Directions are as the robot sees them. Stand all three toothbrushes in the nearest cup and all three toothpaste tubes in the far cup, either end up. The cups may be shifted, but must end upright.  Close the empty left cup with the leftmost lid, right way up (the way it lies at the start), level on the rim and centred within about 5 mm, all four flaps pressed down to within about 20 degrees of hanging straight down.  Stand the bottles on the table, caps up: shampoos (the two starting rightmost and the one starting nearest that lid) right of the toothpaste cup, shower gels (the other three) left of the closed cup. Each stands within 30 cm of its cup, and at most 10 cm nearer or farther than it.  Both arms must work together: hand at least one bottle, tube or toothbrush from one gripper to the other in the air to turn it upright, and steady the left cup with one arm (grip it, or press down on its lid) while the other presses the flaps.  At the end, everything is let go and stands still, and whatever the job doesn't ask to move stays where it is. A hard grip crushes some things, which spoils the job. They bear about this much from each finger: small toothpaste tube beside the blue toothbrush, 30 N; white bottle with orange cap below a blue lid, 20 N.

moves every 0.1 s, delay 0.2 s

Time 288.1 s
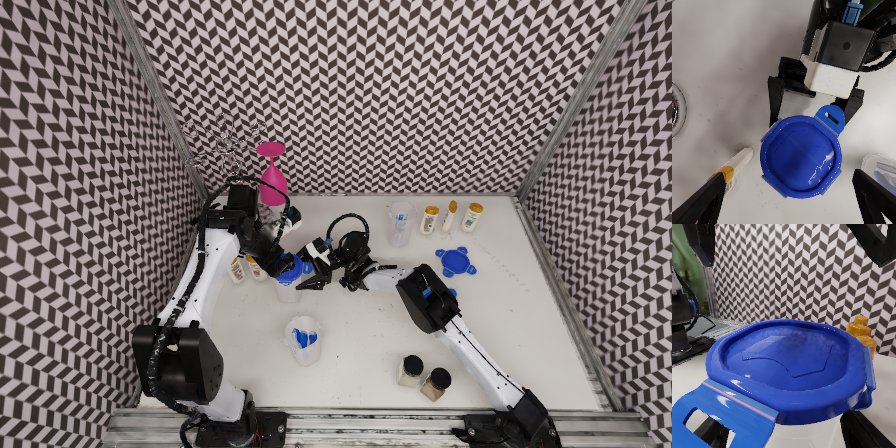C551 R464699370410493457457498590074 L460675371533588535574498433094

R501501502 L497505490488459478500
R501500502 L497506490489466482500
L498507490491473486500
L499507491493482491500
L499507491495488495500
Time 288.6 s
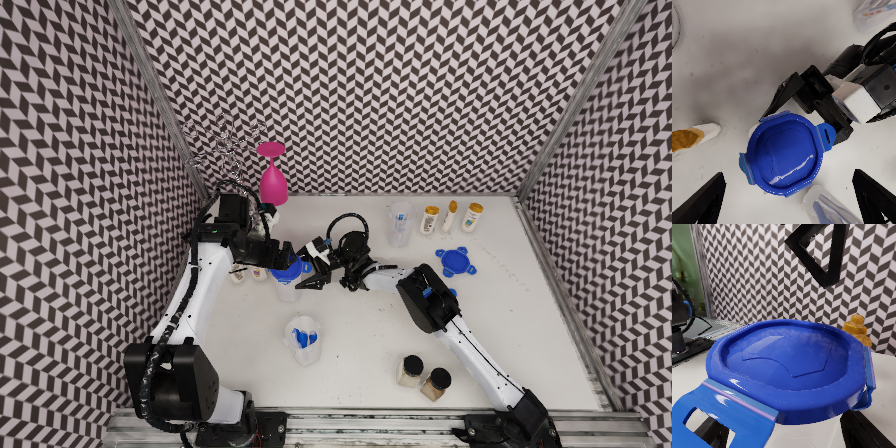C551 R464699371409493459459498591074 L459676369537584540593471477094

L498506492497493498500
L499506492498496499500
L499505491
L499506491
L499506491
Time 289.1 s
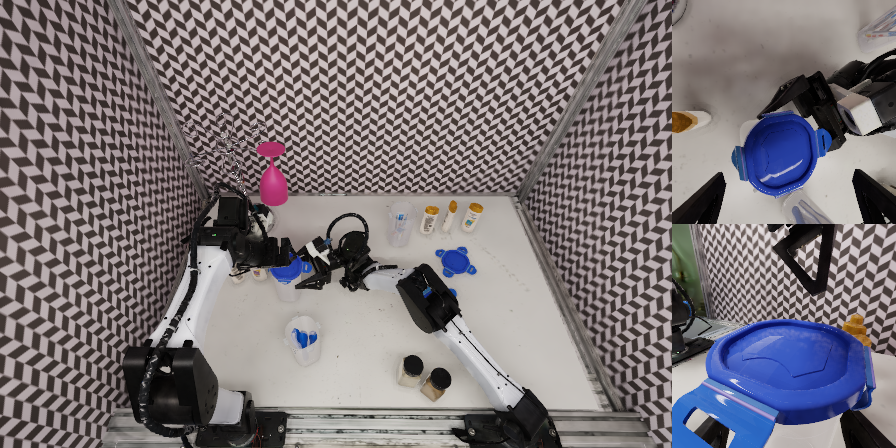C551 R464699371409493459459498591074 L459677369537583541593464488094

L498504493
L498502497
L499502498
L499503499
L498502499
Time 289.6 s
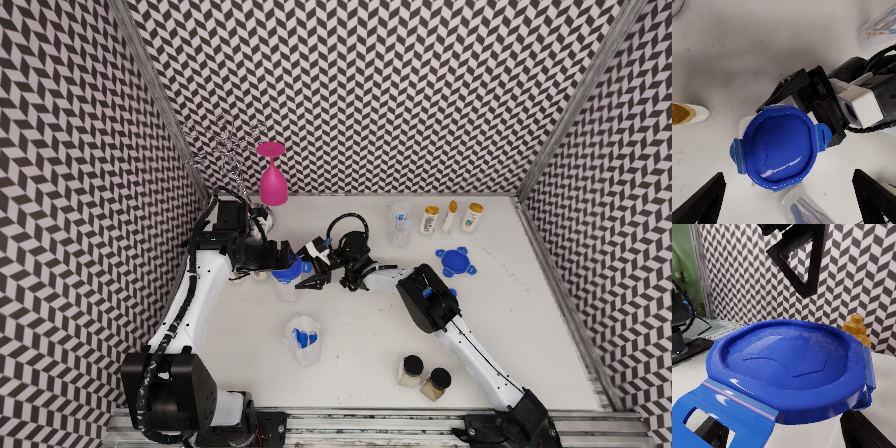C551 R464699371409493459459498591074 L459677367538583541593464488094

hold
hold
hold
hold
hold
